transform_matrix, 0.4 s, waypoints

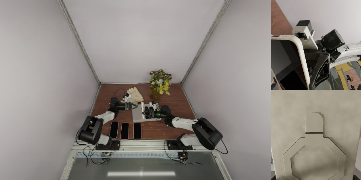R 225 -13 154, 20 96 -22, 33 -28 -90, 76. L 254 64 225, 0 -100 -2, -47 -2 88, 94. Camera -132 59 893, 65 1 -76, 0 -100 -1
right matrix: 0.921 0.334 0.198 0.225 -0.105 -0.276 0.955 -0.013 0.374 -0.901 -0.219 0.154; gripper: 0.076
left matrix: 0.885 -0.466 -0.004 0.254 -0.014 -0.017 -1.000 0.064 0.465 0.885 -0.022 0.225; gripper: 0.094

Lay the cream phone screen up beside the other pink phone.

right matrix: 0.884 0.439 0.160 0.220 -0.143 -0.072 0.987 -0.014 0.444 -0.896 -0.001 0.192; gripper: 0.056
left matrix: 0.872 -0.489 0.004 0.253 0.001 -0.006 -1.000 0.048 0.489 0.872 -0.005 0.227
